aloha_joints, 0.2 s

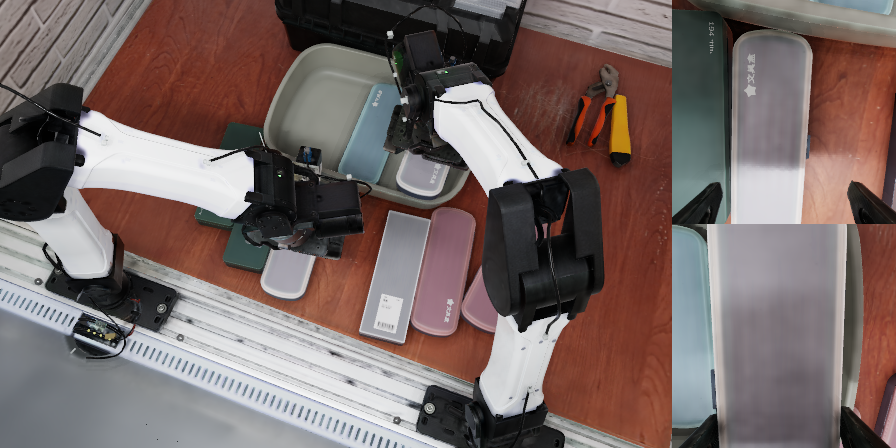R joints 34 110 87 -53 12 31, 369 -96 103, 31 -4 -95, 2 -100 4, 74. L joints -64 94 60 -49 -18 -72, 175 48 73, 32 2 -95, 13 -99 2, 87. Camera -142 -123 898, 38 14 -91, 35 -94 0
[-1.126, 1.641, 1.055, -0.857, -0.314, -1.253, 0.99, 0.596, 1.919, 1.521, -0.919, 0.208, 0.542, 0.85]

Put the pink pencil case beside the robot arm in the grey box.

[-1.154, 1.665, 1.053, -0.861, -0.346, -1.279, 1.00, 0.604, 1.958, 1.580, -0.916, 0.191, 0.565, 0.71]
